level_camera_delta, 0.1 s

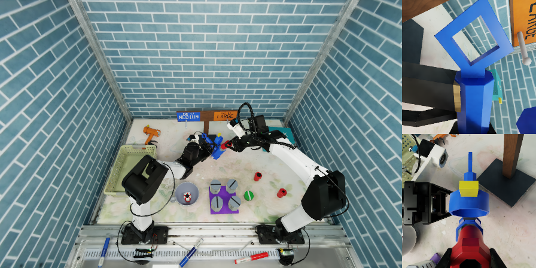R 146 665 496, -64 68 36, 66 25 70, 36. L 69 740 533, 66 25 70, 39 -92 -4, 23. Camera 883, 1 77 64, 100 -1 0

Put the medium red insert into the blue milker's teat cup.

R499502499500500500464 L500500500500500500477
